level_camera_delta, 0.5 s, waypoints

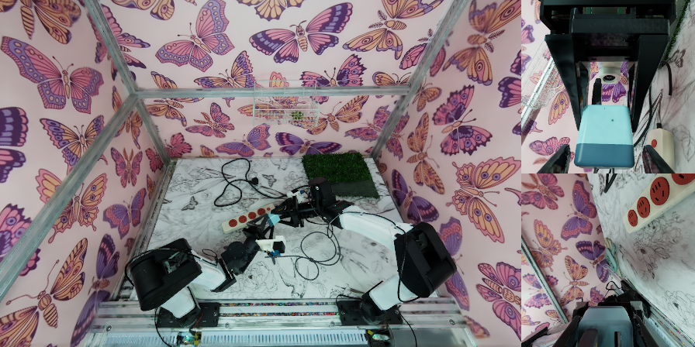R 55 696 401, -92 38 2, 36 90 -24, 40. L 23 704 380, 55 -2 84, 38 90 -22, 57. Camera 871, 0 75 66, 100 0 0

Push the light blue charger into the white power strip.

R486510518501499498460 L471505478497507503501
